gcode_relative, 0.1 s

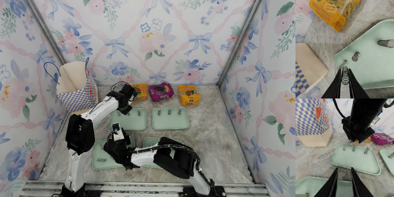R 312 118 114, 94 18 -28, 19 -98 1, 30. L 482 115 97, 46 15 -88, -57 -71 -42, 17. Camera -103 -56 878, 64 1 -76, -3 -100 -3

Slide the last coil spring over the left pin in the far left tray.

T1 G91 G1 X0.1 Y-0.5 Z-0.4 A-0.1 B0.0 C-0.1 S30.9
T2 G91 G1 X0.4 Y2.3 Z0.3 A-0.1 B0.0 C0.1 S0.0
